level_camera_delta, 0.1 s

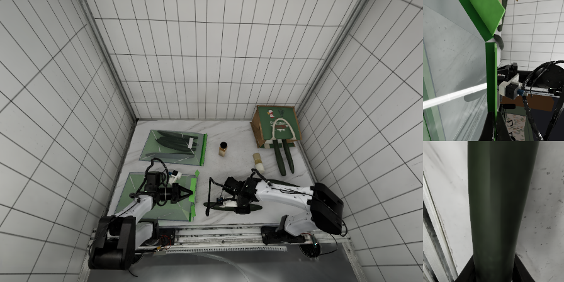R 162 870 258, -3 100 0, 1 0 100, 34. L -74 808 303, 97 23 12, 23 -97 1, 1. Camera 909, 3 79 61, 100 -3 0

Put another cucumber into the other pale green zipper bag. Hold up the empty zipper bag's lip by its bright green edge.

R438503505499505508497 L500500500500500500499
